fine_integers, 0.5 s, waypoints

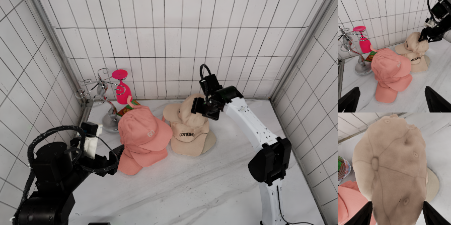R 481 -88 205, 43 18 -88, -16 -95 -27, 72. L 215 246 384, 86 -35 -38, -38 -93 0, 91. Camera -96 61 903, 64 0 -77, -1 -100 0
48110,-8847,20519,-28218,3252,-6185,7193,21495,24617,38375,24014,-4752,16098,9133

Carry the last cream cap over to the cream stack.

47710,-8844,20919,-28013,3139,-6270,6236,21490,24683,38334,23945,-4707,15960,9110
